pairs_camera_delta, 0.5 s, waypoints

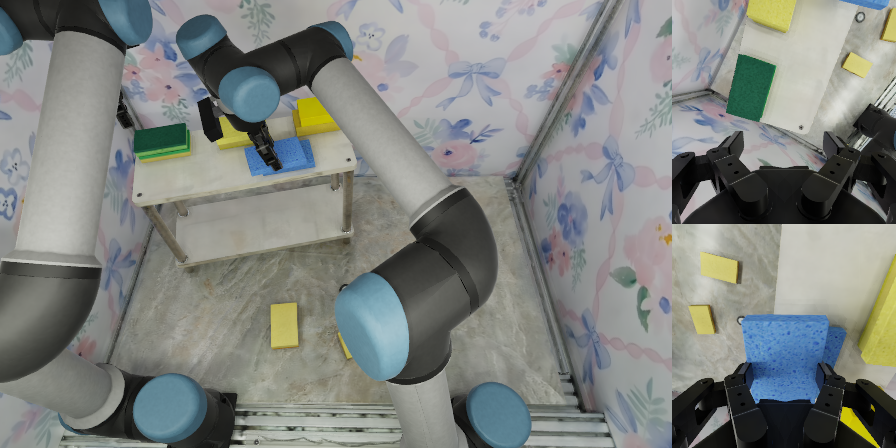R -135 -150 866, 26 48 84, -32 -77 55, 61. L -406 -216 777, 2 57 82, 50 71 -51, 85. Camera 1034, -2 -57 -82

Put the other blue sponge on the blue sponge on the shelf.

R: position x=+16 y=-29 z=+25 rotation rx=+0.6 ry=+4.8 rz=+5.6 grip=-10 | L: position x=+0 y=+0 z=+0 rotation rx=+0.1 ry=+0.0 rz=+0.0 grip=-1
